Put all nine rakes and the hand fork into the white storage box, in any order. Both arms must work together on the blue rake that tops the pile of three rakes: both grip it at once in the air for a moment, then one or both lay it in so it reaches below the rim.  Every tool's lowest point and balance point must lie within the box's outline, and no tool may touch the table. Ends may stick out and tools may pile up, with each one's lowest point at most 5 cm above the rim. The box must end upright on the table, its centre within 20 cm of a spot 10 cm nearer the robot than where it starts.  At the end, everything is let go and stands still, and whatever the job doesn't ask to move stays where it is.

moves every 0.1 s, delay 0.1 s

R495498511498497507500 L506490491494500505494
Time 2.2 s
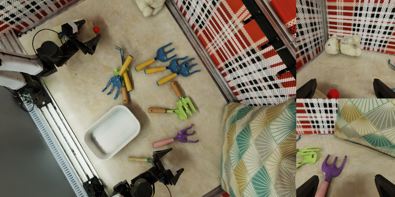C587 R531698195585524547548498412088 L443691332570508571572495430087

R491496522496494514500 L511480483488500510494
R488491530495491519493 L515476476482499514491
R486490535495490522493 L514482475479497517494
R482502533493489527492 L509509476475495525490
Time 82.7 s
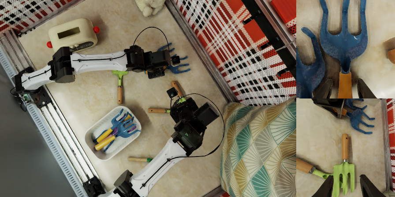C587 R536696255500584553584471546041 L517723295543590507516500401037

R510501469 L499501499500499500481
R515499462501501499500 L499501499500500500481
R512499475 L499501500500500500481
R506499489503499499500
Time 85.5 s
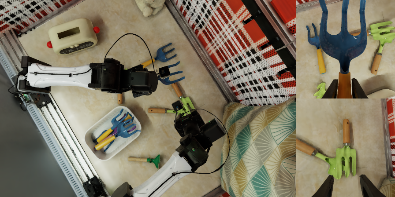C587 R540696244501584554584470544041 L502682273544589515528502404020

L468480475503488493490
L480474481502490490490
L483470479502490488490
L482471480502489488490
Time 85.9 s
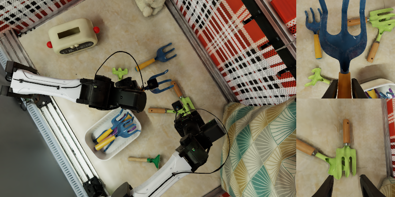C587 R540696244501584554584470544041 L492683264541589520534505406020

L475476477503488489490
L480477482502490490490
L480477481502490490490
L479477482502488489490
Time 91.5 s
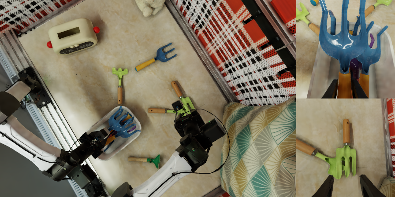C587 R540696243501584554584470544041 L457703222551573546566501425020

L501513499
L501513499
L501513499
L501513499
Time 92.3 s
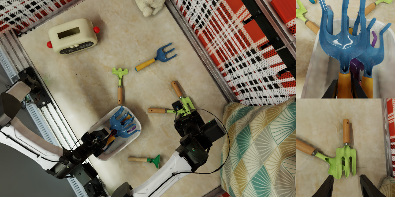C587 R540696243501584554584470544041 L457707222552571547566500425020

L499519497497500501490
L499519497497500502490
L500500500500500500490
L500500500
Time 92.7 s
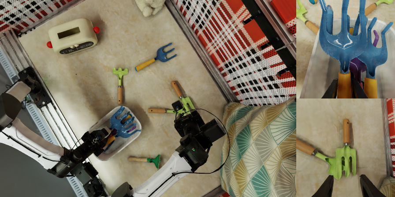C587 R540696243501584554584470544041 L457708223553570547566501425020

hold
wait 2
R497505514500499499524 L500501500500500500515
R495510528500499498524 L500501499500500500515
R494514536500498498513 L500501500500500500513
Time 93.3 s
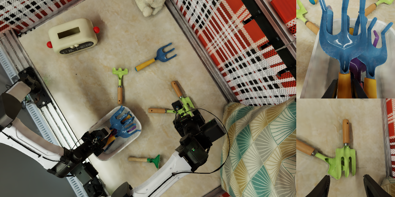C587 R540695245502584554584469545058 L457708223553570548566501425026

R493525540
R494532538498500500500
R497534537497502500500
R499525524498502500500
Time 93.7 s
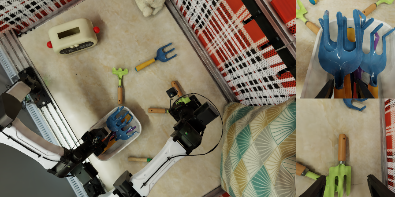C587 R537698257503583556581465548064 L457708223553570548566501425033

R501530518498503501500
R502535510498503502500
R504539511498503501500
R504537508498503502500
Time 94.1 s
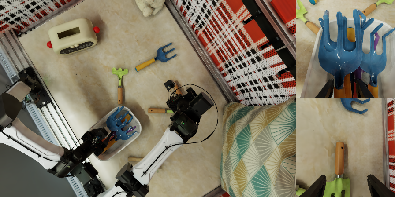C587 R537704265504583556580464548064 L457708223553570548566501425033

R501537507498502502500
R500534506498501502500
R500532505498501502500
R500531504498501502500
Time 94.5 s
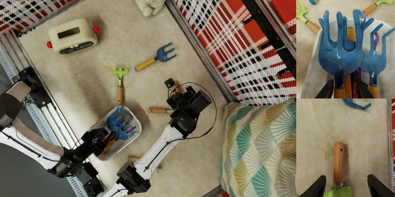C587 R538711267505583555580464548064 L457708223553570548566501425033

R499529503498502503500
R499527503498502503500
R499528503498502503500
R498529503498501503500
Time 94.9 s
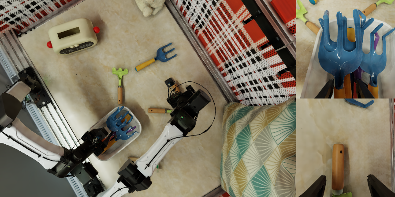C587 R538714268505583556580464547064 L457708223553570548566501425033

R498527502498501502500
R498523501498501502500
R498520500498501502500
R498518500498501502500
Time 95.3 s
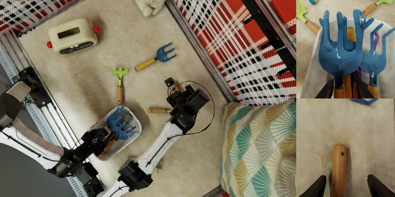C587 R538717269505583556580464547064 L457708223553570548566501425033

R498518499497501503500
R498519499497501503500
R498516499497501503500
R498509498
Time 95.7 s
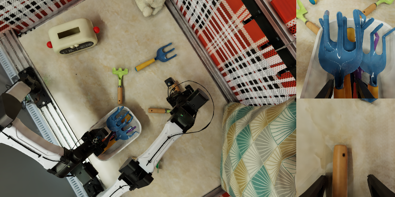C587 R538720269504583555581465547064 L457708223553570548566501425033

R498504498
R498504498
R498504498
R498504498
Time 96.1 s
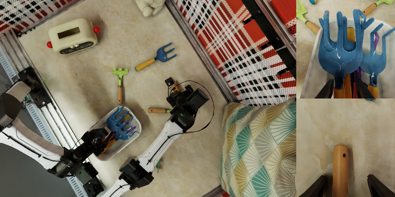C587 R538720269504584555581465547064 L457708223553570548566501425033

R498504498
R498504498
R498503499
R499503499
R499503499
R499503500
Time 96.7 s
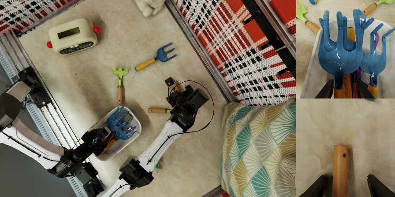C587 R538720269504584555581465547064 L457708223553570548566501425033

R499503500
R499503499
R499503499
R499503499
R499503499500500500460 L497486497
R499503499500500500460 L494471494
R500501500500500500460 L492461493
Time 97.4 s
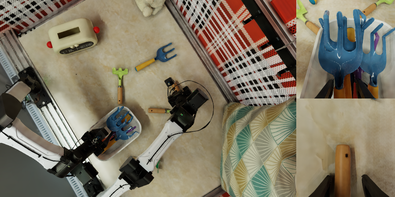C587 R538721269504584554582466547046 L457708223553570548566501425033

R503497500501501499475 L489451492
R503496500501501499478 L486448496
R503496499501501499478 L484444499
R503497499500501499478 L485453503
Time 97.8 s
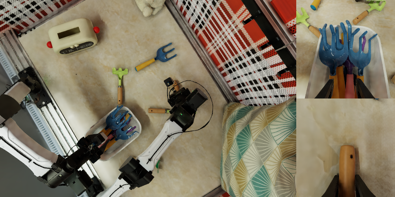C587 R537722269503584554582467547022 L456697218555570546566499424033

R503497499 L489454513501500504500
R503496499 L493454522501500505500
R503496499 L496448525499501505500
R503497499 L504453534496502506500
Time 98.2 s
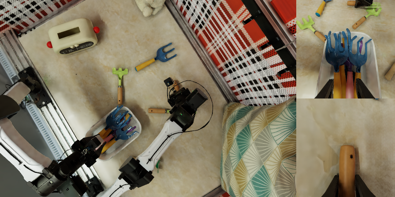C587 R537722269503584554582467547022 L455688218554570547565501424033

R503496499 L509464542495503507500
R503496499 L512476546495504509500
R503497499 L508486533496504508500
R503496499 L510492527496506507500
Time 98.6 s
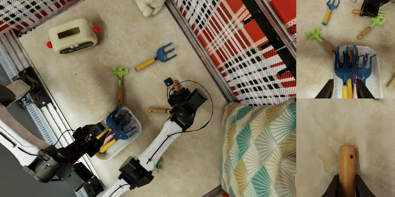C587 R537722269503584554582467547022 L460679231549574546567501426033

R503496499 L512493526494507507500
R503496499 L515492532493507507500
R503496499 L513487527493506504500
R503485499501501498490 L514486526493506503500
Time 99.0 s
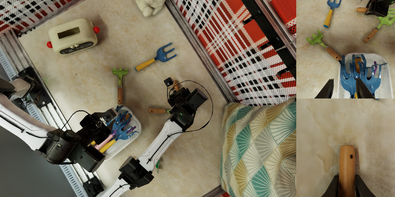C587 R537722269503584554582467547022 L466681241544579543565506424033

R503474499502501498490 L514488526493508503500
R503463499503501497490 L517489530492508504500
R503461500503501497490 L514488526493506503500
R503450502506500495490 L514486524492507502500
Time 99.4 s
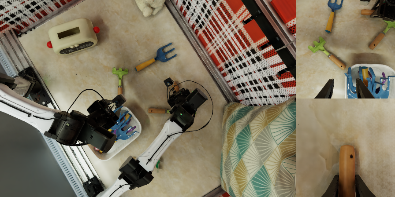C587 R537722268503586551582469548022 L471682252539583540563507423033

R504438505509500493490 L517485523492508502500
R504428507512500492490 L522484526491508502500
R505428508512500492490 L518484520493506500500
R505431509512500492490 L512490509494506500500
